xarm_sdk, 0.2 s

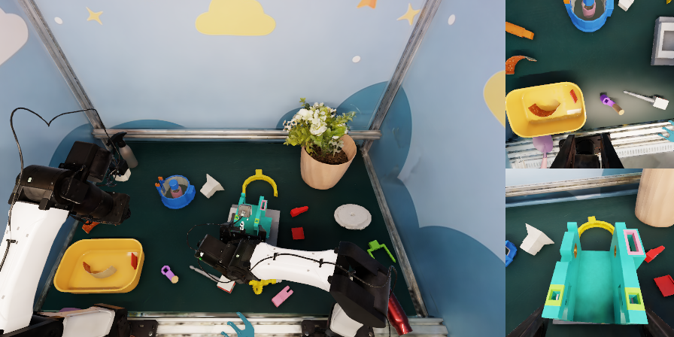R 262 -44 153, 86 -12 -50, -16 -99 -2, 84. L 226 267 297, 31 -4 -95, -13 -99 0, 25. Camera -117 -63 898, 63 0 -77, 0 -100 0
right.set_servo_cartesian([262.1, -44.0, 152.5, -177.4, -59.8, -11.3])
right.set_gripper_position(735)
left.set_servo_cartesian([225.7, 267.2, 296.8, -179.9, -18.5, -7.8])
left.set_gripper_position(222)

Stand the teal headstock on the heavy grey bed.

right.set_servo_cartesian([241.0, -64.0, 159.2, -181.0, -56.3, -7.8])
right.set_gripper_position(724)
left.set_servo_cartesian([225.4, 267.3, 296.6, -179.8, -18.4, -7.8])
left.set_gripper_position(225)
